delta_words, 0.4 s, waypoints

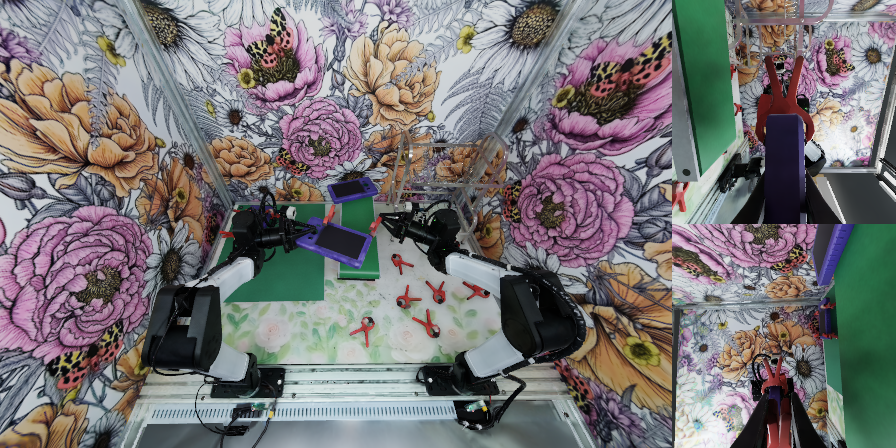R 156 537 483, -85 3 52, 1 100 -4, 18. L -72 520 413, 98 0 20, 0 -100 0, 22. Camera 796, 0 76 65, 100 0 0

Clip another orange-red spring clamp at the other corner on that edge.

R up 14 near 2 tipaway 2 tipleft 1 close 18 L tipaway 0 close 22
